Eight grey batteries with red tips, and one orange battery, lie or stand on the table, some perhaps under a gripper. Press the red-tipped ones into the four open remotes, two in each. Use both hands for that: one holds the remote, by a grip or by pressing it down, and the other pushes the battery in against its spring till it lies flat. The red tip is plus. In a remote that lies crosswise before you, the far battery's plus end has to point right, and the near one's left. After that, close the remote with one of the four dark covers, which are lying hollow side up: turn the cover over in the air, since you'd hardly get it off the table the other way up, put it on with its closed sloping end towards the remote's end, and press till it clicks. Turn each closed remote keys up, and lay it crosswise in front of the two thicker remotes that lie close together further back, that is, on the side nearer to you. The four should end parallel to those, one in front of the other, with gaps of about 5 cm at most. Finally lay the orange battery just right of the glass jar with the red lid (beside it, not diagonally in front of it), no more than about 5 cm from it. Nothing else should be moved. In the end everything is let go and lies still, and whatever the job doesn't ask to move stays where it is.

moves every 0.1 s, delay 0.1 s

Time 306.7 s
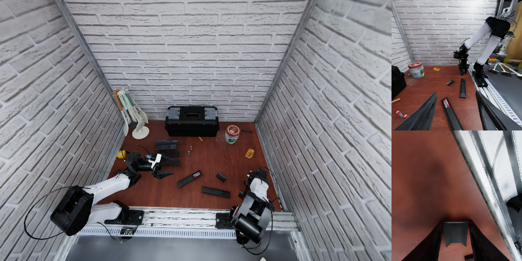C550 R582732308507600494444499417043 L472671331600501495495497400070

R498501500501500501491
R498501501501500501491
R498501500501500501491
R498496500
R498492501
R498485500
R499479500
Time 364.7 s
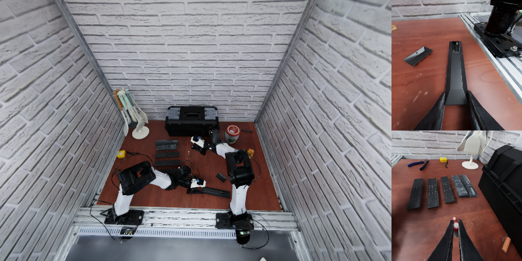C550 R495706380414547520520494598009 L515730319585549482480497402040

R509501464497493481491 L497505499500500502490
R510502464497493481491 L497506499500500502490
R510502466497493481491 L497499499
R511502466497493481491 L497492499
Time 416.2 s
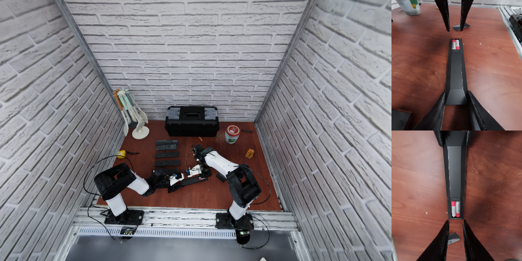C550 R513719337492600498478500598024 L482730330582554519524497403041

R500502500
R500502500
R501502500
R501502501
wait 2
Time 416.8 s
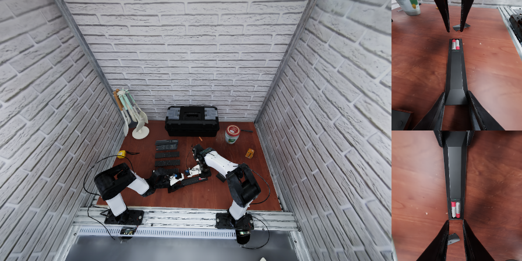C550 R512719337493600497478501598024 L482730330582554519524497403041

hold
hold
hold
L500500500500500500520
L500500500500500500520
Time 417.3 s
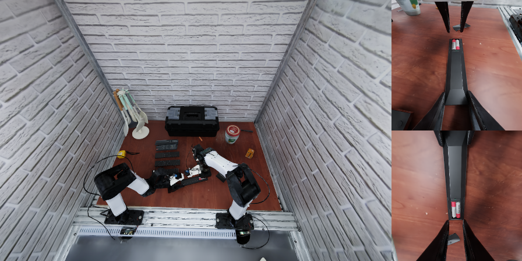C550 R513720337493600497478501598024 L482730330582554519524497403043

L500500501500500500515
hold
hold
hold
R499495500501500500535 L500491500500500500510
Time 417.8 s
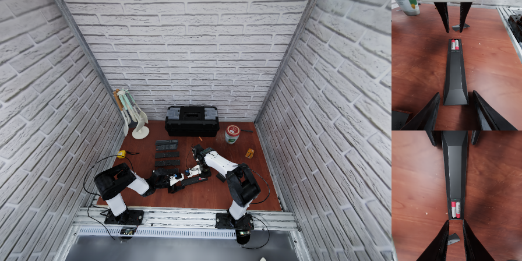C550 R513720337493600497478501598024 L482730330582554518524497403060

R499491500501500500535 L500482500500500500510
R503489500501503500518 L500468501502500500506
R507488498500506500500 L502454502504501497500
R510488496499507500500 L504448504506502495500
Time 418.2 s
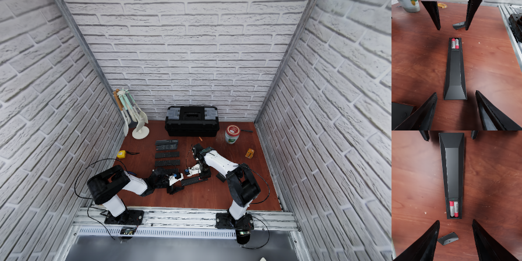C550 R512718338493600498479500598059 L480727329580557519525496403069

R516490496500512500500 L503446505510504492500
R521492497501517501500 L500447503514506490500
R521495496501517501500 L500454501514507491500
R524500493500519500500 L498452501518509488500
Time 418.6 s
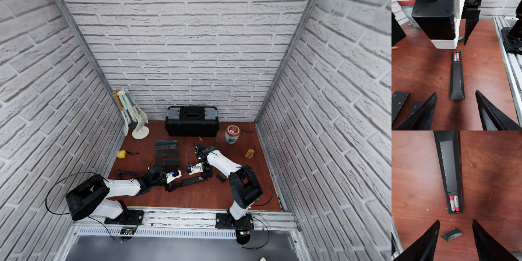C550 R517716338493600499492500600059 L479711330584550523524503403070

R525502494500521500500 L496452499521510487500
R528503495500524500500 L494448498525510485500
R530503496501526500500 L496443497529510483500
R529503497501526501500 L497439498531510482500
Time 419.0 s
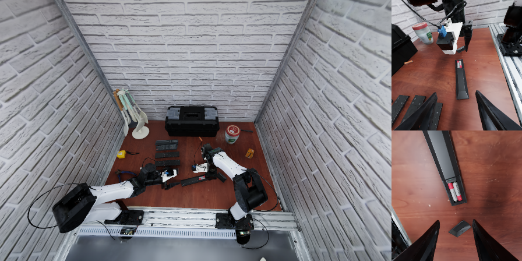C550 R524718337493600499510502599059 L476704330588541525521514403070

R528503497502526501500 L497439499532509481500
R528503497502526501500 L496440499534508481500
R527503497502526500500 L495441497535507481500
R528503497502526500500 L494441497535505481500
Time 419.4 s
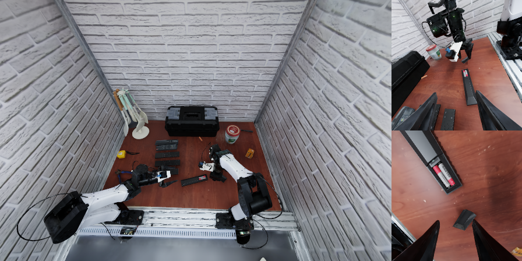C550 R533719337493600501535501594059 L473694330593524529520533408070

R528504497501526500500 L493439496536504481500
R519503497501519500500 L496448496530504485500
R517503497502517500500 L496451495529503486500
R515503497502516500500 L496454495528502486500
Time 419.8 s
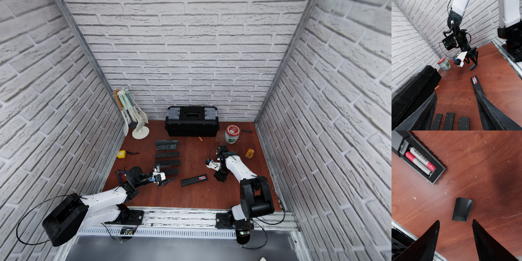C550 R540720337494600502556501583059 L471685330595507531523550417070

R517503497502516500500 L494457495526501487500
R514505498502513500500 L498462497523501489500
R509507498502509500500 L502465497520501490500
R506508497502506500500 L505469497517501492500
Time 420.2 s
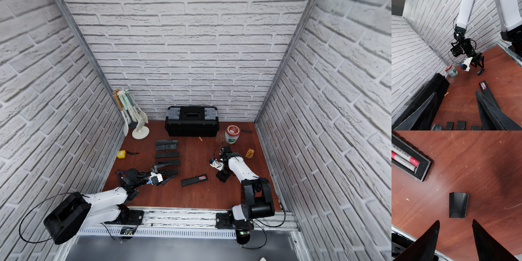C550 R544721336495600503567501574059 L470680330595496532528560425070

R505508498502506500500 L505470498515501492500
R504506499502505500500 L504470497514501493500
R503506499502503500500 L505471499513501493500
R502508499 L507471500512500494500
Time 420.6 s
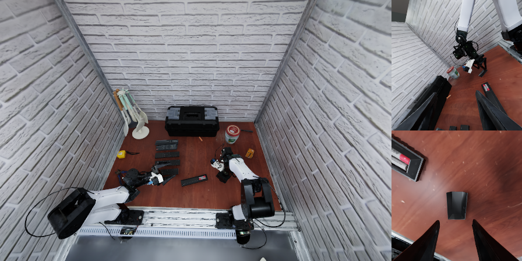C550 R545723336495600504570500572059 L471679330595493531528563428070

R502507498 L507471501511500494500
R502506498 L505471501511500494500
R502504497 L502474501510500494500
R502504496 L502476500510500494500
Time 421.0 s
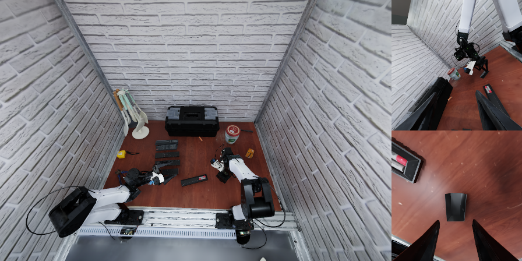C550 R545724337495600506570499572059 L473678330595492531529564429070

R502504496 L501476499510500494500
R502504496 L501475499510501494500
R502503497 L501477498509501495500
R501502498 L500483498507501496500
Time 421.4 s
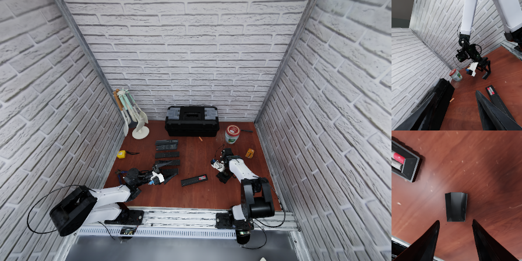C550 R546725336495600505570500571059 L473675331594488531530566431070

R501500500 L500491497504501498500
L500496497
L500499498
hold
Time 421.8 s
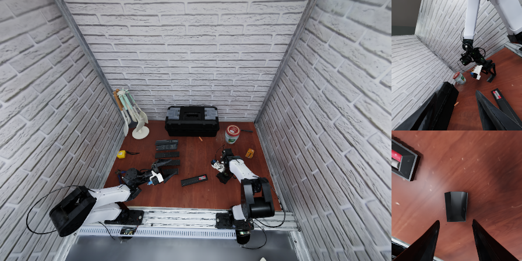C550 R546726336495600505571500571059 L473672331594484530532569435070

hold
L500502500
L500502500
L500502500
L500502500
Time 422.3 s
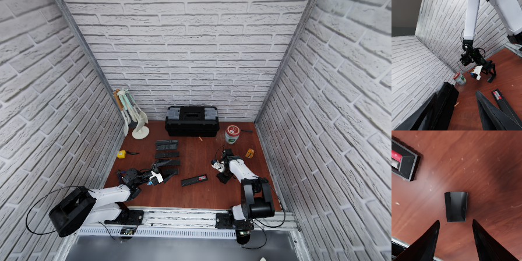C550 R546726336495600505571500571059 L473671330594484530532569435070

L500502501
L500502501
L500502501
R499506500 L500502501
R499512501
R499517501
R499519501 L500502500
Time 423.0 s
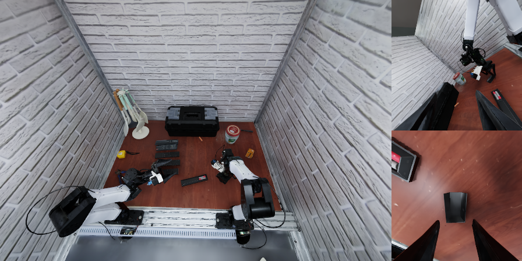C550 R546726336495600506571499571059 L473671330594484529532569435070

R499518501
R499516501
R498512501
R498510500
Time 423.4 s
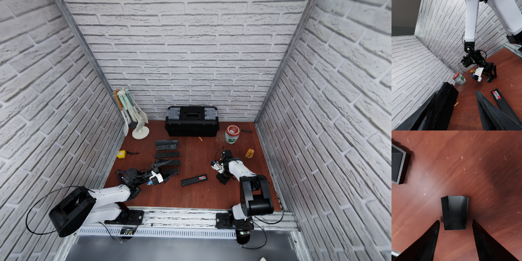C550 R546730337495600507571499571059 L473672330594484530532569435070

R499508499
R499508497
R499507496
R499507496497500500500
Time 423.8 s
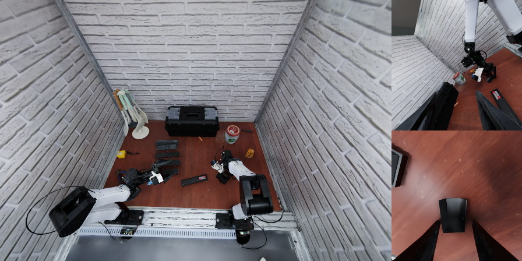C550 R546731337495600508571498571059 L473672330594484530532569435070

R499507496497500500470
R499507496497500500470
R499505497497500500484
R499505497498500501491
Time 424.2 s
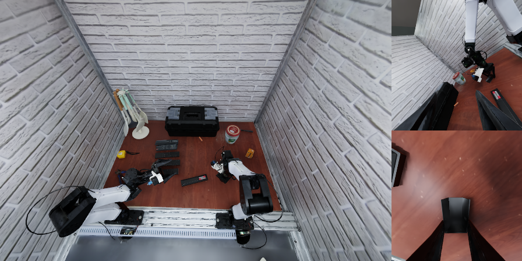C550 R546731337495600507571498570039 L473672330594484530532569435070

R499505497498500501491
R499505497498500500491
R499499497
R499494497
R499486497
R499478497
R496464499498502503490
R492452501499504505490
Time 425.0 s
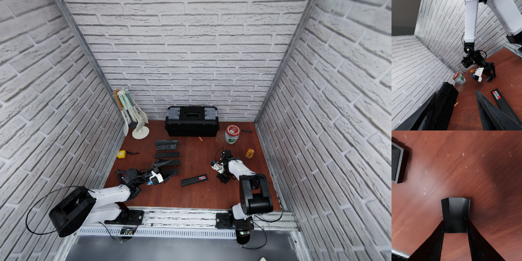C550 R546730336495600504571501570039 L473672330594484530532569435070

R483451500498509511490
R475456495495513516490
R470464489491516519490
R467465489489517520490
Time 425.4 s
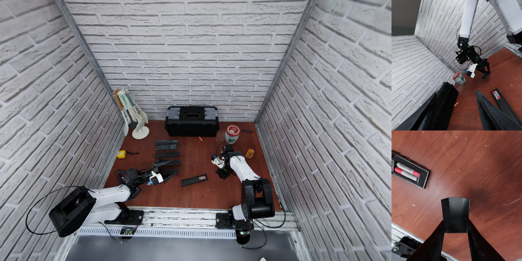C550 R542718338488599503577507564039 L473672330594484530532569435070

R465464491489518521490
R464464492488518521490
R463465491487517521490
R462465491485517521490
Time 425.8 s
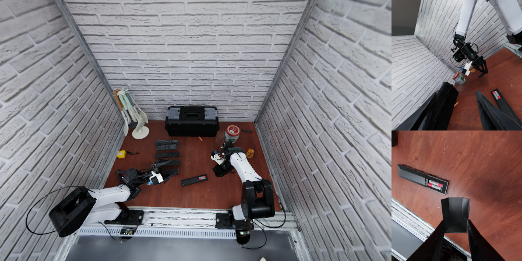C550 R535709337471596498584526548039 L473672330594484530532569435070

R462465491484516521490
R462464492484516521490
R462463491483516521490
R462462492482516521490
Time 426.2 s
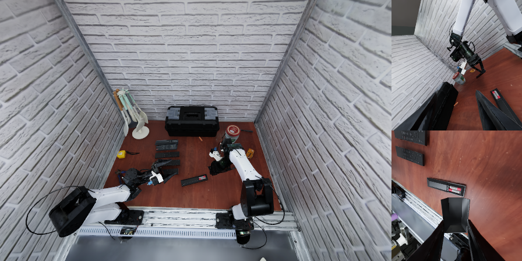C550 R526702336455589491584546529039 L473672330594485530532568434070

R463462492481515520490
R463462493481515520490
R464461492480514520490
R464460492480513520490
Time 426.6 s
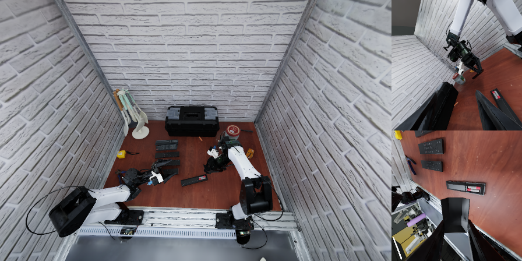C550 R517694335439578485578562507039 L473672330594485530532568434070

R464459493479512520490
R464459494479512519490
R464458494478511519490
R465458494478511519490
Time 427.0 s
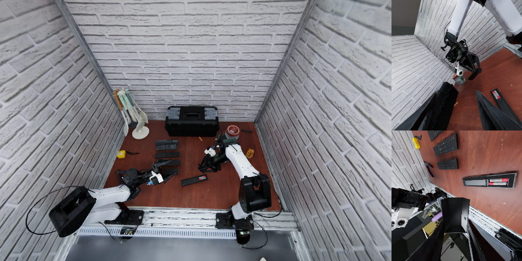C550 R508686334427565480568572485039 L473672330594485530532568434070

R465457495477510519490
R466457496477509519490
R466456498477508519490
R466456499477508519490
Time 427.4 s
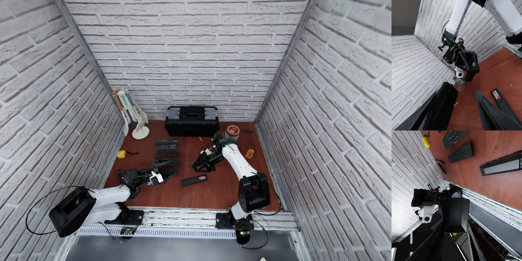C550 R499678333417549475555574462039 L473672330594485530532568434070

R466456498478507518490
R466456498478506518490
R470463496484504516490
R475469494490502513490
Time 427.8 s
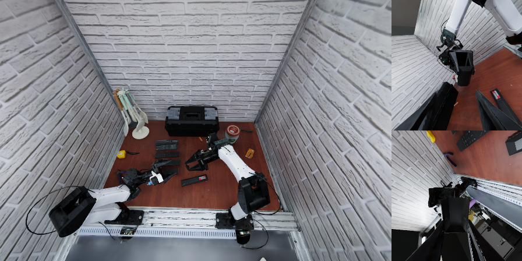C550 R488671333409531472541567438039 L473672330594485530532568434070

R480473495496501511490
R483475497499500509490
R486477497500500508490
R490478497502499507490
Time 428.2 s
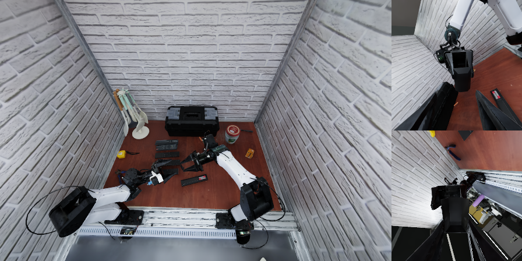C550 R483670332407525473537563432039 L473672330594485530532568434070

R491480495503498507490
R491481494504498506490
R490483492505498506490
R493483492505498506490
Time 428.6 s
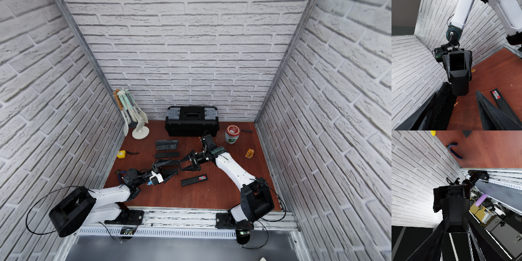C550 R481669332407523473536562430039 L473672330594485530532568434070

R496483495506498505490
R498483497507498505490
R499483496507498505490
R499483496507498505490
